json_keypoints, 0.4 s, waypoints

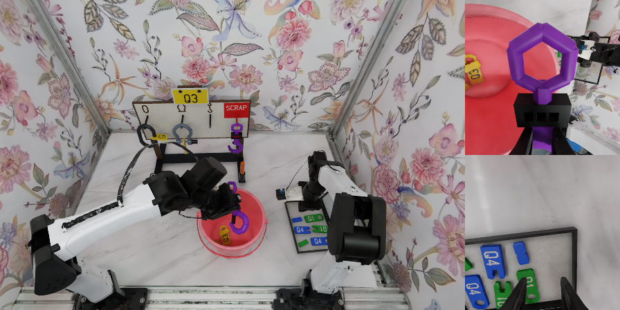R 304 -316 72, 6 12 -99, 100 -1 6, 35. L 201 -63 246, 19 -61 -76, 14 -75 64, 20. Camera -130 -55 880, 64 0 -77, 0 -100 1
{"right": {"points": [296.4, -329.8, 190.9, 276.5, -315.4, 70.2, 331.6, -316.0, 73.7]}, "left": {"points": [177.9, 10.3, 337.9, 203.7, -78.6, 258.9, 198.2, -48.4, 233.2]}}

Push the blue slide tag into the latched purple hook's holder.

{"right": {"points": [286.2, -338.1, 176.8, 256.5, -325.8, 57.9, 311.7, -317.7, 58.0]}, "left": {"points": [176.7, 9.8, 337.7, 201.7, -71.5, 252.4, 198.9, -56.4, 239.6]}}
